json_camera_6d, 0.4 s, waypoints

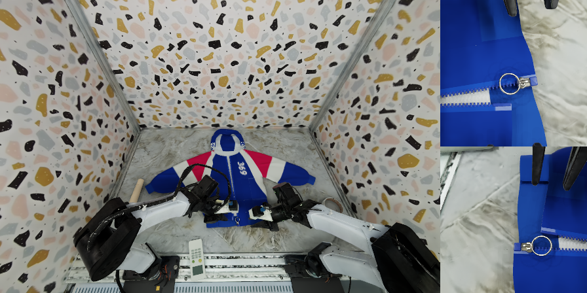R 136 314 689, -79 46 40, -11 -75 65, 27. L 20 295 706, 63 56 54, -9 74 -67, 23. Camera 790, 1 -65 -76
{"right": {"position": [0.136, 0.314, 0.689], "rotation": [-0.599, -0.475, -0.645, -0.109, -0.749, 0.653], "gripper": 0.027}, "left": {"position": [0.020, 0.295, 0.706], "rotation": [0.771, -0.369, -0.519, -0.093, 0.741, -0.665], "gripper": 0.023}}

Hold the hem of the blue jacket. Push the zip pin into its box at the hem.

{"right": {"position": [0.135, 0.325, 0.708], "rotation": [-0.609, -0.486, -0.627, -0.057, -0.762, 0.645], "gripper": 0.026}, "left": {"position": [0.022, 0.304, 0.723], "rotation": [0.773, -0.368, -0.516, -0.076, 0.755, -0.652], "gripper": 0.022}}
